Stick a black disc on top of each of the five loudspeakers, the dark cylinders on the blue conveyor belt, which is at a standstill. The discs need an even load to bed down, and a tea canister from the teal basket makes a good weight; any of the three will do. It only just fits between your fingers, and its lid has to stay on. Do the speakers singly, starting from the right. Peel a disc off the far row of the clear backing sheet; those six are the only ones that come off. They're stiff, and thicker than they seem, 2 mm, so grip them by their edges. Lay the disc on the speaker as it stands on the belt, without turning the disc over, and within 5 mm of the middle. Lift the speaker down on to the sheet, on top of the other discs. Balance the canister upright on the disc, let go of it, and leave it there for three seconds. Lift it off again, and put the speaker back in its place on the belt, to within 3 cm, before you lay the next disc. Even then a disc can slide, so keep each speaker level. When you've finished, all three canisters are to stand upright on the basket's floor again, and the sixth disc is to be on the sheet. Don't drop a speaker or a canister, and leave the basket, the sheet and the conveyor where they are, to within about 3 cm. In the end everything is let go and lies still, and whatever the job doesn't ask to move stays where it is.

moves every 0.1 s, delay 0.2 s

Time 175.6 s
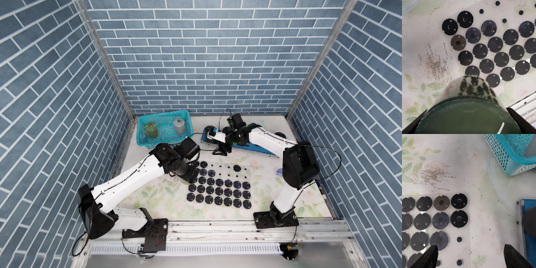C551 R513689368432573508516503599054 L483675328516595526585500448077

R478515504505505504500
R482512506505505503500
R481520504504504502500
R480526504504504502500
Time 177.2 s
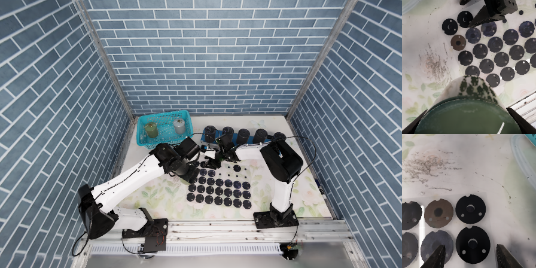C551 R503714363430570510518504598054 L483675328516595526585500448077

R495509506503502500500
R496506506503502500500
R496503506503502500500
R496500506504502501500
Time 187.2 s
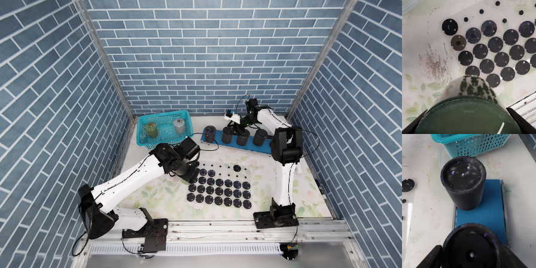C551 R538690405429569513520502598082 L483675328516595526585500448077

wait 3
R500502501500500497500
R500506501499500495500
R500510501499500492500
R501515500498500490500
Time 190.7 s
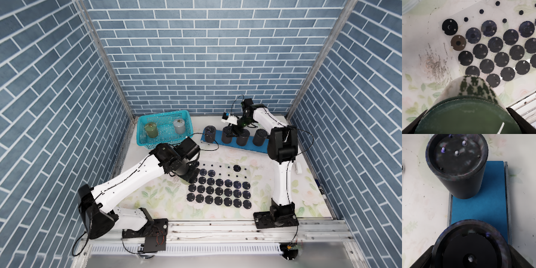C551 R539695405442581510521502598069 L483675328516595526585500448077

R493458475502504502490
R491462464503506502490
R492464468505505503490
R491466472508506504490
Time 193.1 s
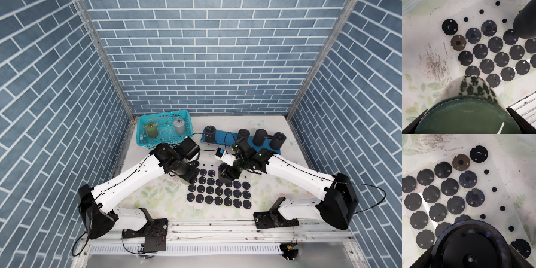C551 R528691337454586523548503587069 L483675328516595526585500448077

R492491504508508508490
R492490508508507509490
R491490508508506509490
R490488508508505509490
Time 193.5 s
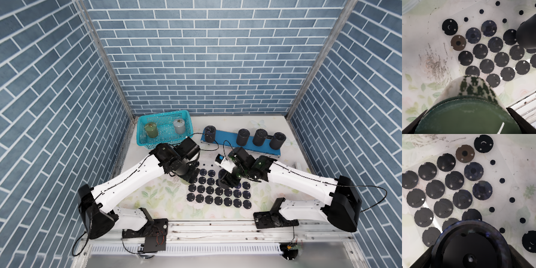C551 R528695333457587525553502585069 L483675328516595526585500448077

R489487509509504510490
R489487511509503510490
R490488511508503509490
R489487512508502509490
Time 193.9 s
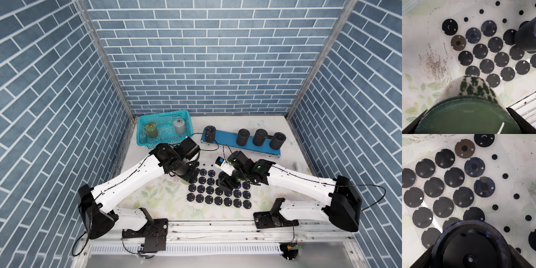C551 R528698331457587526555502584069 L483675328516595526585500448077

R489486511508502509490
R489485511508502509490
R490483511507502509490
R490482511507502509490
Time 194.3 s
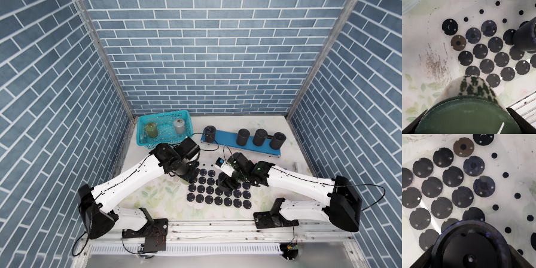C551 R528700331457586527555501583069 L483675328516595526585500448077

R490481511507502508490
R490482511507502508490
R491483510507501508490
R492486508505501506490
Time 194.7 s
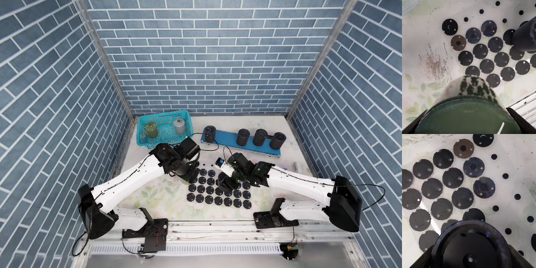C551 R527699332456585529556501583069 L483675328516595526585500448077

R495491506503500504490
R498497503
hold
hold
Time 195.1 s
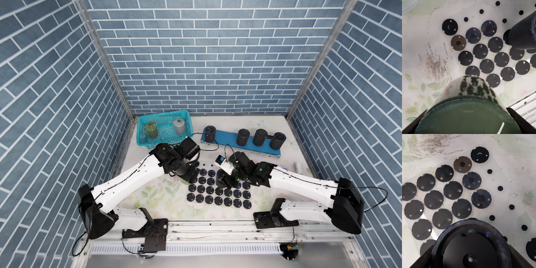C551 R526695334451581533556501583069 L483675328516595526585500448077

hold
R500505500
R500509500
R500510500
R501514499
R501514499
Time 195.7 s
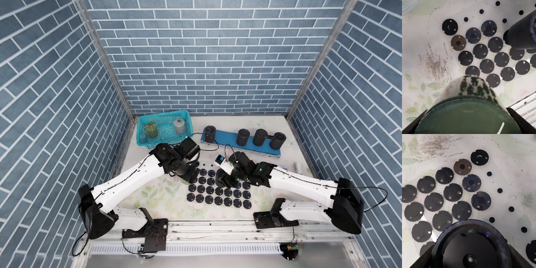C551 R525696334450580533556500583069 L483675328516595526585500448077

R501515500
R501513500
R501513500
R501513500
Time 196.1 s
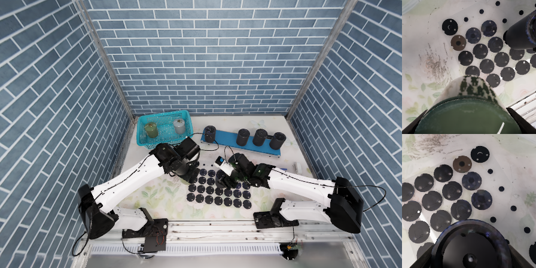C551 R525698334451580533556500583069 L483675328516595526585500448077

R502512499
R502509499
R502507499
R501506500
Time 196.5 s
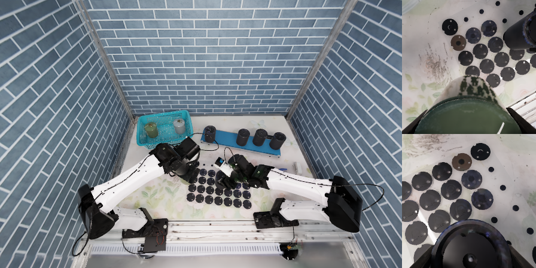C551 R525700334451580533556500583069 L483675328516595526585500448077

R502506499
R502507499
R502506499
R502504499
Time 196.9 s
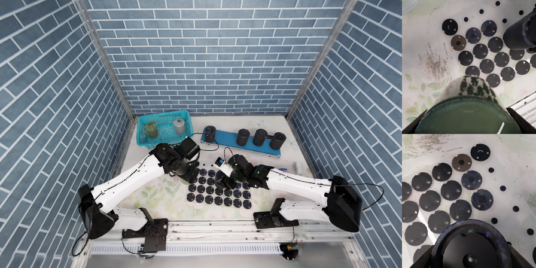C551 R525701334450580533556500583069 L483675328516595526585500448077

R501502500
hold
hold
R501500500500500500518
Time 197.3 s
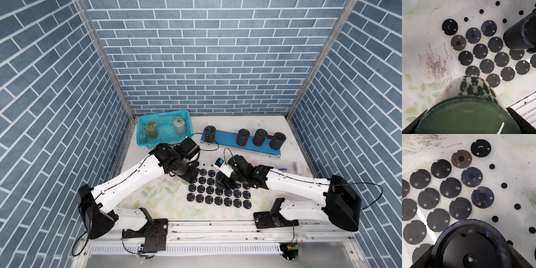C551 R525702334451581533556500583069 L483675328516595526585500448077

R501500500500500500518
R501501499500500500513
R503503497
R503504497
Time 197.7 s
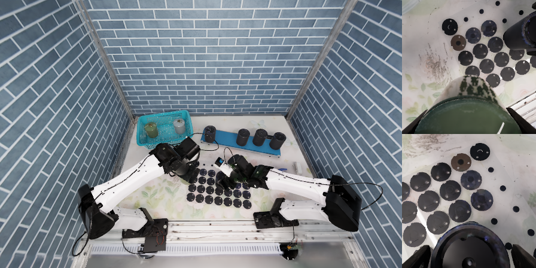C551 R525701335450580534557500582085 L483675328516595526585500448077

R504504496
R503493496
R503482497
R504467497
R503455499
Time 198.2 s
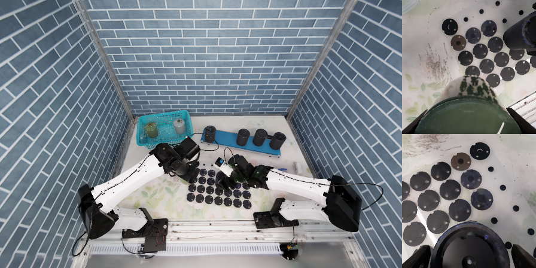C551 R526701334451581533557500582085 L483675328516595526585500448077

R517463494
R533477488
R536493485497500496500
R538501482496498496500
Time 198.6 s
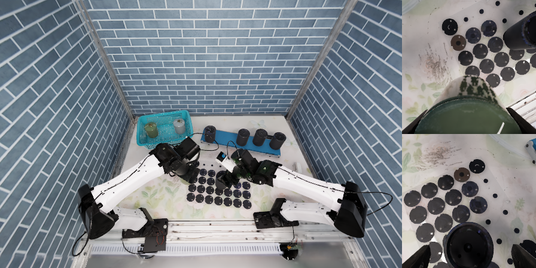C551 R529687335449578537558500582085 L483675328516595526585500448077

R539510479495497495500
R543513478495497495500
R542510476496496496500 L510500501
R541509476495496497500 L519500502
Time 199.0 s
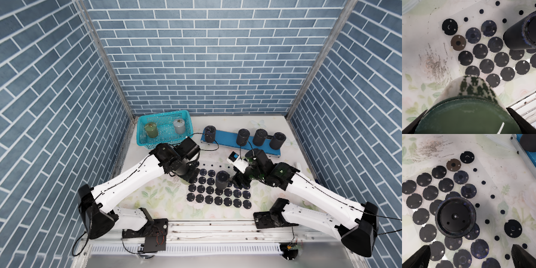C551 R541686332450578538560498580085 L483675328516595526585500448077

R531510478495495497500 L520500503
R526510478494494497500 L529498504
R523510477494493498500 L536497506
R522509479494493499500 L540496508502499498490
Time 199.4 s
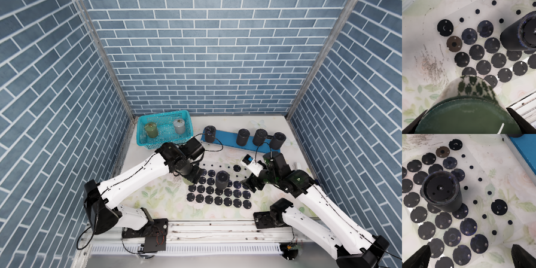C551 R554685329452578541561497579085 L487676328515596524585500447077

R518507479495493500500 L543497508502498498490
R513506478495491501500 L542498509502497499490
R511504479496491501500 L545497508503497499490
R509503480496491502500 L546498508502497499490
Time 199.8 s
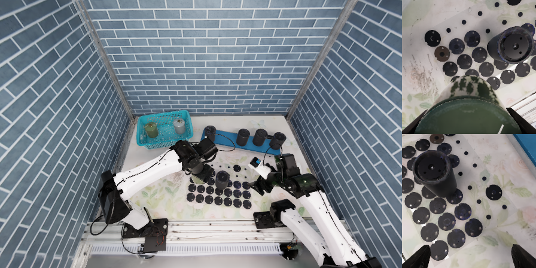C551 R563687326454579540563497578085 L501676330516596524584500446077

R505501482497491502500 L544498507502497499490
R501499483497491503500 L539498507502497500490
R497497486498491504500 L526499504
R494496489498493504500 L519503502
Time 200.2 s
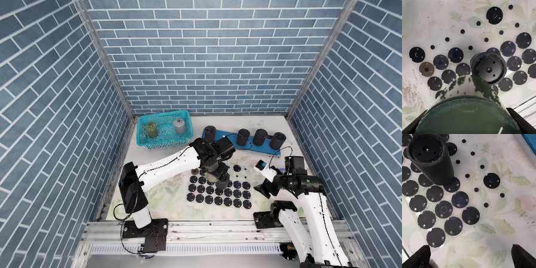C551 R568689324455581539562497579085 L517676332518595526584499446077

R492495491498494504500 L514507501
R492494493498495504500 L514508501
R493494494498497504500 L513508501
R493494494498497504500 L511506502
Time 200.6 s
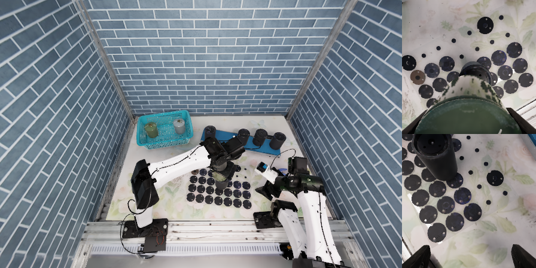C551 R568689322454581537559497581085 L523677333517595526585499447077

R494495495498498503500 L509503502
R496497497498499502500 L506503502
R498499498 L505505501
L505507501
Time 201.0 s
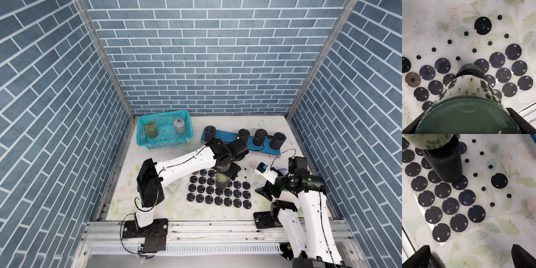C551 R567688321451580535557499582085 L525680333516596525585500448077

L505510501
L504511500
L502511500
L500509499
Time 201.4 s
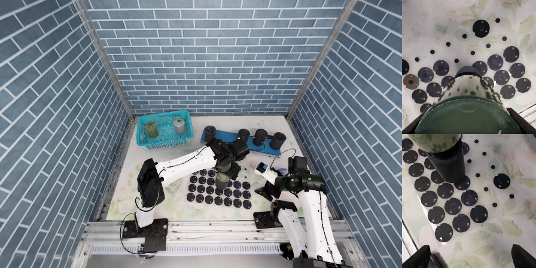C551 R567688321450580534557500582085 L526680334517595526585499448077

L500508499
L500508499
L500508499
L500507499
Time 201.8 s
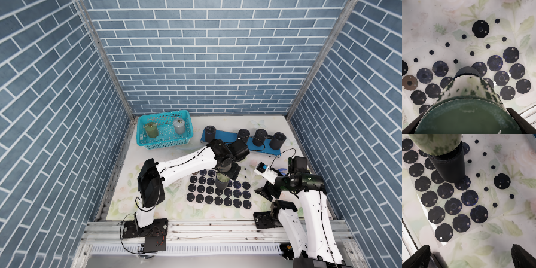C551 R567688321450580534557500582085 L527680334517595526585499448077

L499505500
L499502501
hold
hold
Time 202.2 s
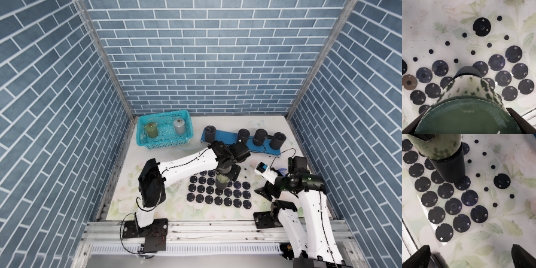C551 R567688321450580534557501582085 L527682333515595527585501448077

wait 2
L499502500
L498505500
L498508500
L499505501
L500502501
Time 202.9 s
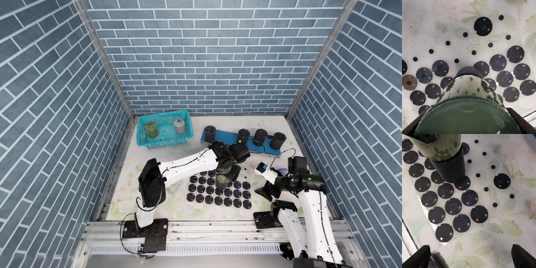C551 R567688321450580534557501582085 L526685333514595526585502448077

L501501502
hold
hold
L498499500
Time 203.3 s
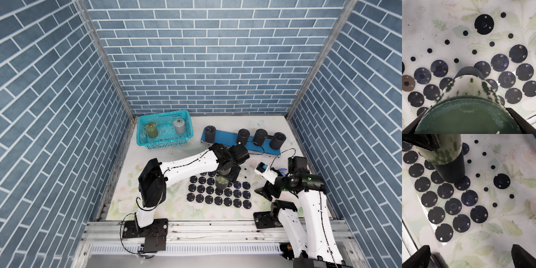C551 R567688321450580534557500582085 L527686334515595527586501448077

L497499499
L497499499
L497499498
L497499498
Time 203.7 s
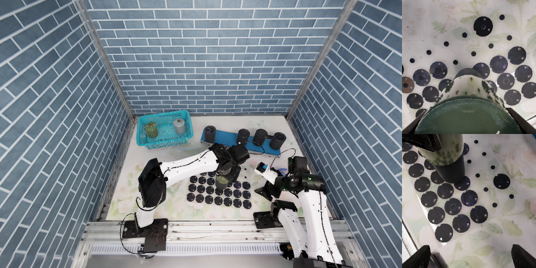C551 R567688321450580534557500582085 L527686334516595527586501448077

L498499498
L498499499
L498499499
L498499498
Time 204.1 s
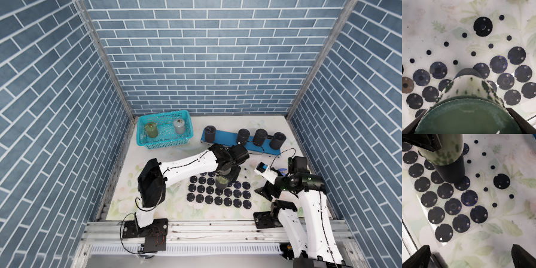C551 R567688321450580534557500582085 L527686334516595527586501448077

L498499498
L498499498
L498499499
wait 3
L501499499500501499514
L501499500500501499513
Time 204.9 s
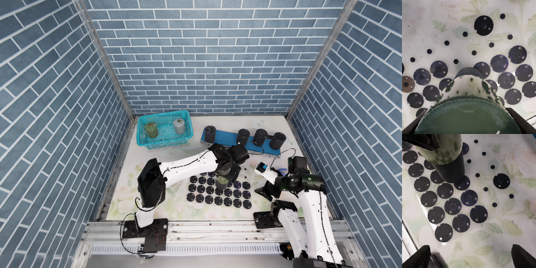C551 R567688321450580534557500582085 L526686333515595527586501448077

L501499500500501499510
hold
L502503499
L502503500
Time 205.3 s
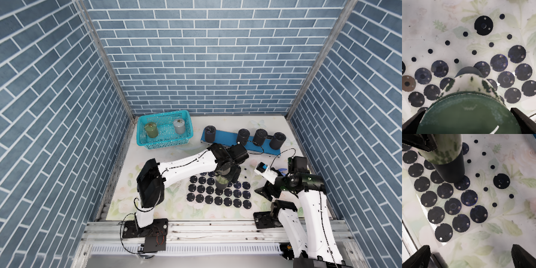C551 R567688321450580534557500582085 L526685333516595527585501448089

L501503500
L502503500
L502502500
L502501501
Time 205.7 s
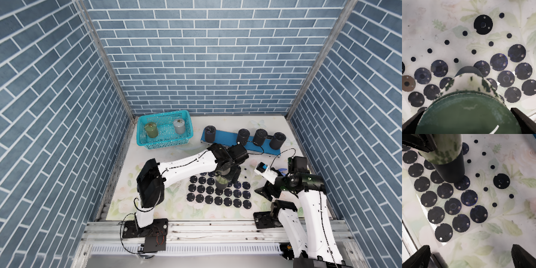C551 R567688321450580534557500582085 L526686333515595527585501447089

L502501501
hold
hold
hold
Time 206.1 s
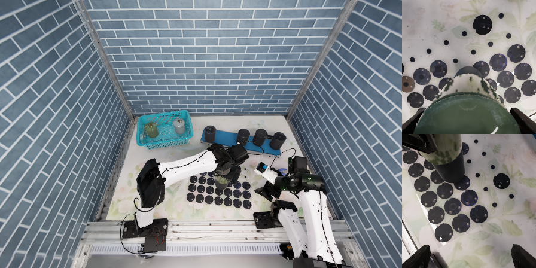C551 R567688321450580534557500582085 L526685333516595527585500447089

hold
hold
hold
hold
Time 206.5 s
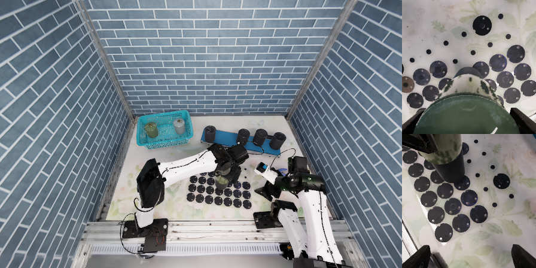C551 R567688321450580534557500582085 L526685333516595527585500447089

hold
hold
hold
hold
